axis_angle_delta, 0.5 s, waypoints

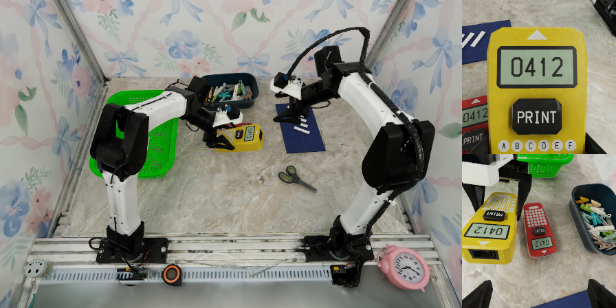R 379 -135 227, 20 71 -68, 98 -14 14, 86. L 331 9 130, -15 -78 -61, -98 18 2, 71. Camera -182 29 842, 53 -2 -84, -1 -100 1

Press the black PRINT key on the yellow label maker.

right position: -0.5 9.6 -4.1; rotation: -0.31 0.92 -0.24 8.8; gripper: 8.7
left position: 0.0 -0.1 0.0; rotation: 0.33 0.61 -0.72 0.4; gripper: 6.1
